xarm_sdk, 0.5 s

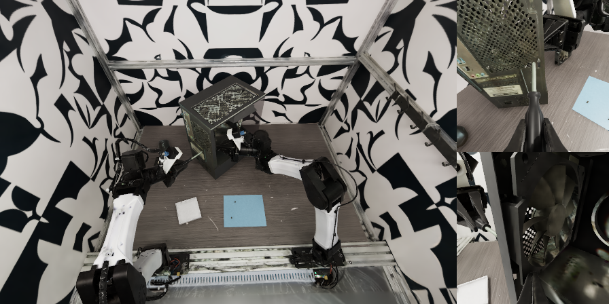R 399 80 243, 14 99 -1, 99 -14 0, 0. L 306 219 256, 59 -69 -41, -79 -60 -13, 19. Camera -105 68 887, 60 -4 -80, -5 -100 1
right.set_servo_cartesian([399.3, 79.8, 243.1, 147.2, -89.6, 114.7])
right.set_gripper_position(0)
left.set_servo_cartesian([306.3, 219.0, 256.3, -162.7, -64.3, -68.4])
left.set_gripper_position(170)

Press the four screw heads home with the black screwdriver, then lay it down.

right.set_servo_cartesian([397.2, 80.6, 242.9, 140.3, -89.6, 122.2])
left.set_servo_cartesian([300.0, 206.1, 233.5, -162.9, -63.6, -65.4])
left.set_gripper_position(0)
